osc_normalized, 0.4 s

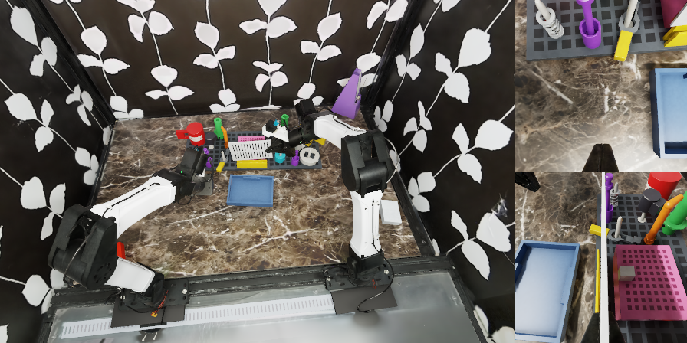R 432 -80 115, 6 81 -58, 100 -8 0, 3. L 321 155 96, 52 -10 -85, -15 -99 2, 0. Camera -160 3 880, 55 -4 -84, -9 -100 -1

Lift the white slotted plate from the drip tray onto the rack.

[0.000, 0.000, -0.039, 0.007, 0.006, 0.000, 1.00, 0.000, 0.000, 0.000, 0.000, 0.000, 0.000, 1.00]
